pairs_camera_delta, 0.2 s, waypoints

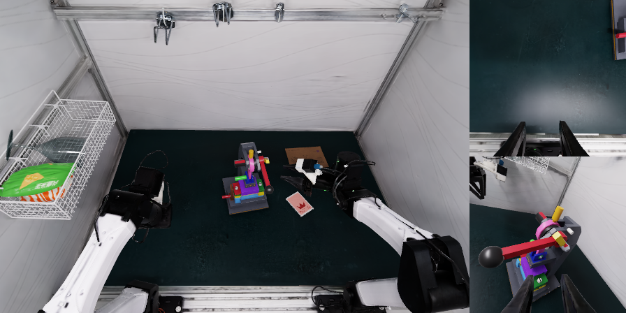R 164 52 788, -91 -18 37, 31 -90 31, 30. L -225 188 748, -1 34 94, 100 -1 2, 40. Camera 877, 1 -64 -77

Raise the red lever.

R: position x=+0 y=+6 z=-11 rotation rx=+16.0 ry=+0.8 rz=-4.3 grip=+3 | L: position x=+0 y=+0 z=+0 rotation rx=-0.1 ry=+0.0 rz=+0.0 grip=+1
